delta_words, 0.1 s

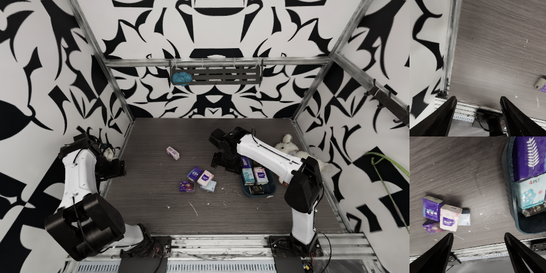R 95 674 340, -3 100 0, 95 3 -30, 81. L -389 637 296, -3 99 13, 97 0 26, 70. Camera 801, 0 78 63, 100 0 0

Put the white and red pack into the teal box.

R left 27 up 1 near 5 cw 7 tipright 1 open 1 L right 0 open 1
